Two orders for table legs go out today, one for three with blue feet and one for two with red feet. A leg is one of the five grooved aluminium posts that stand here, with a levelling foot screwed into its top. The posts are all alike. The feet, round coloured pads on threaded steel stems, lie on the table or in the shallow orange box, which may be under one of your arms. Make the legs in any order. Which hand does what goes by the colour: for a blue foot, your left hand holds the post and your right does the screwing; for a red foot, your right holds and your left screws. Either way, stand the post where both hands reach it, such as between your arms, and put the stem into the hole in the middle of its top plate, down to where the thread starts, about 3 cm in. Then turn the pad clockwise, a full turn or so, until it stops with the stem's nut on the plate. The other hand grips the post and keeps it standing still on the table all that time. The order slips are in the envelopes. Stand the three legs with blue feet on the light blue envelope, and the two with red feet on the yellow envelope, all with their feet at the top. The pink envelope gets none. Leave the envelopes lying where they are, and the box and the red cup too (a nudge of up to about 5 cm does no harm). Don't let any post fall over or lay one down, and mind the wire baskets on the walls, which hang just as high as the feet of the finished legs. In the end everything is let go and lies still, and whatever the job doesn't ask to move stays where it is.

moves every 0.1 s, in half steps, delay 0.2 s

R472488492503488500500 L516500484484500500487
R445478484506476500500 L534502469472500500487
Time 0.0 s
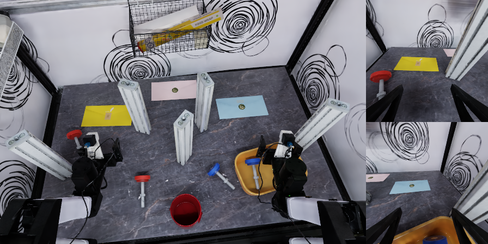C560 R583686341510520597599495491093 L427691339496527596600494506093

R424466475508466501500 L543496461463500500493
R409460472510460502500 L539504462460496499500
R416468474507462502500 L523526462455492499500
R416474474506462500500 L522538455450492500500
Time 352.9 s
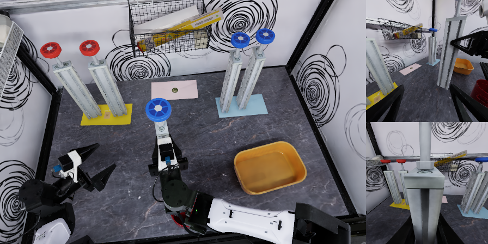C560 R488643321479496598598502521030 L443660313571498570570500429089

R571512532
R571508532500496497490
R568508531
R568510531500496497490
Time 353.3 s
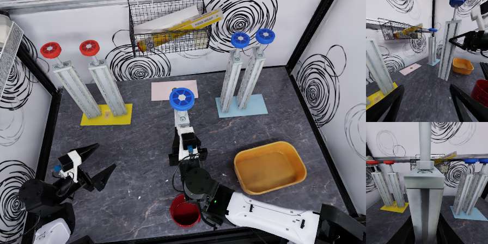C560 R501642328482496598598502518030 L443660313571498570570500429089

R565512531500494497490
R565512531500494497490
R565512531500492497490
R564510530502492499490
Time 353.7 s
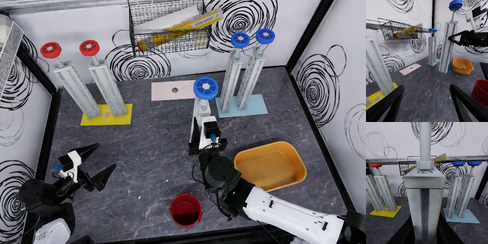C560 R514640335485494599599503515030 L443660313571498570570500429089

R561508529503492500490
R561504529503492500490
R560502531506492500490
R560500531506492500490
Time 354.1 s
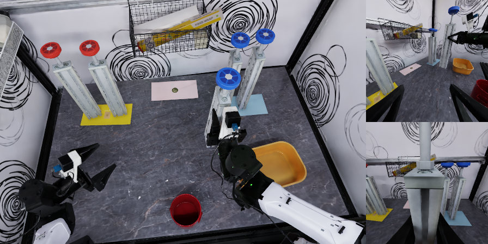C560 R528640342487494599599502513030 L443660313571498570570500429089

R560498531506492500490
R560496531507492502490
R558492529508490501490
R557490531508492501490
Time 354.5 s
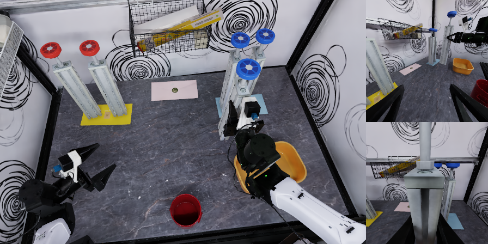C560 R541639349490494599599501511030 L443660313571498570570500429089

R555488532510492499490
R552486534511492501490
R550484541511492501490
R550484550511492501490
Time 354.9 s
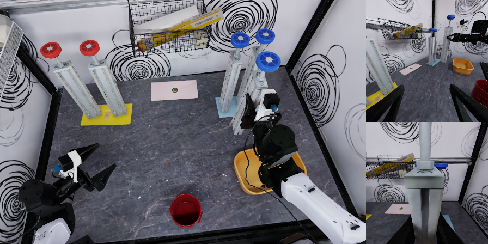C560 R553639354491494599600500509030 L443660313571498570570500429089

R546476555513492500490
R545466559516492500490
R543460561517492499490
R540460563517492499490
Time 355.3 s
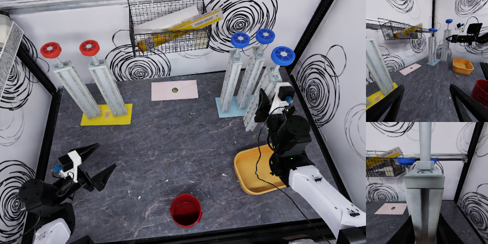C560 R565642361493497600600500507030 L443660313571498570570500429089

R538464567517494499490
R536468571517494499490
R532470572516496497490
R532468575517496499490
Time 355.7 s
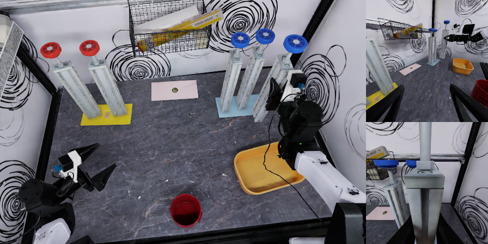C560 R575641373493497600600499507030 L443660313571498570570500429089

R530464576517496499490
R525464568517496499490
R518476565519498497490
R513490565519498497490
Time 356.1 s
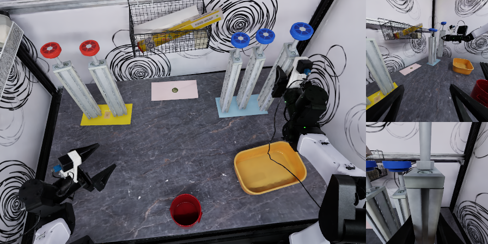C560 R581641384493496600600499507030 L443660313571498570570500429089

R504514551517498499490
R500528534517498499490
R497526515517498499490
R497514505519498497490
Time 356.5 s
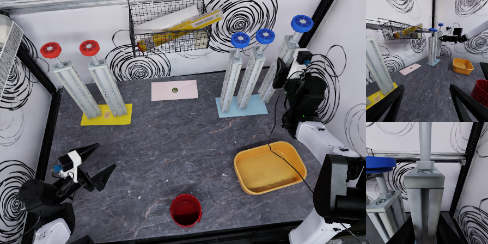C560 R585644395493495600600499507030 L443660313571498570570500429089

R496502498520498499490
R496500495520498499490
R495512494514498498490
R495524497509496498490
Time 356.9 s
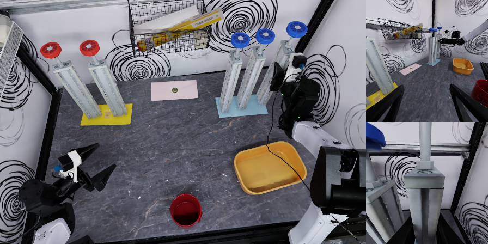C560 R585649397493495600600499507030 L443660313571498570570500429089

R495536497503496500490
R493540498500496500490
R495540497
R495532497502498499490
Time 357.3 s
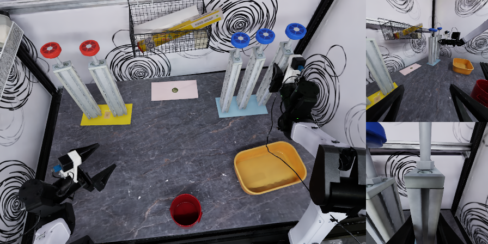C560 R584651397493496600600499507030 L443660313571498570570500429089

R495530497502498499490
R495528497500498500490
R493530495
R493538495497496500490
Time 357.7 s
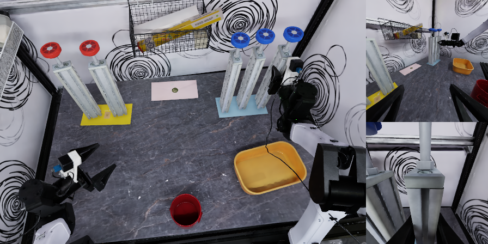C560 R584654397492498600600499508030 L443660313571498570570500429089

R492542496
R493538498
R495534497
R495528497
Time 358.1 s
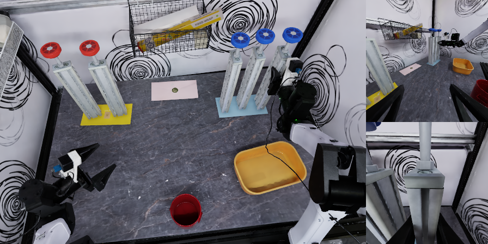C560 R584655397492499600600499508030 L443660313571498570570500429089

R495524497
R495524497
R496522495
R495522497
R496520498
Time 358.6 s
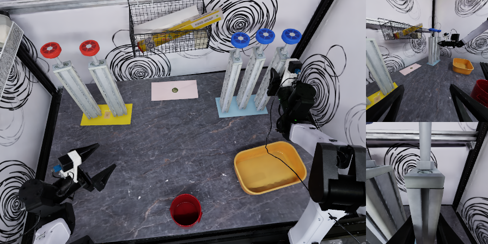C560 R584657397491499600600500509030 L443660313571498570570500429089

R497520500
R500520500
R500520500493500501490
R500520500492500499490
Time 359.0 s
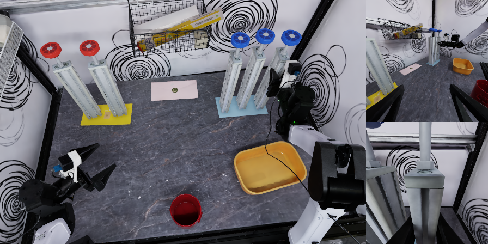C560 R583657396490496599600499510030 L443660313571498570570500429089

R500520500492500499490
R500520500492500499530
R501520502493500501530
R500524500490500501523
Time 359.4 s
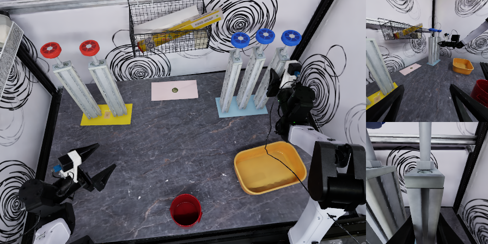C560 R583656396490495599600499510033 L443660313571498570570500429089

R501542502480500501500
R500550503477500501500
R500550503478500502500
R500546503480500501500
